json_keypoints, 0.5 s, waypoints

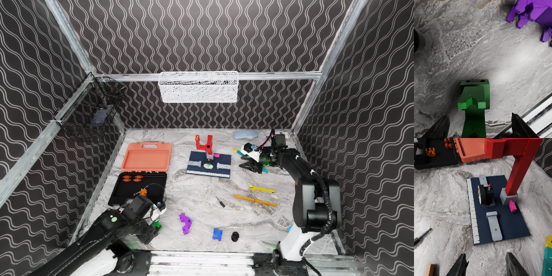R 391 -185 157, 26 81 -53, 96 -28 5, 41. L 117 215 63, 19 -19 -96, -65 -76 2, 67. Camera -82 -44 870, 66 4 -75, 3 -100 -3
{"right": {"points": [359.3, -281.6, 220.5, 361.1, -176.4, 155.2, 420.0, -193.5, 158.2]}, "left": {"points": [94.6, 237.9, 178.3, 88.8, 181.6, 63.9, 145.7, 247.7, 61.8]}}

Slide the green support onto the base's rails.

{"right": {"points": [294.6, -329.7, 255.4, 311.1, -230.2, 183.7, 366.7, -253.7, 189.5]}, "left": {"points": [97.8, 236.1, 177.3, 94.9, 183.1, 61.0, 151.4, 250.2, 62.1]}}
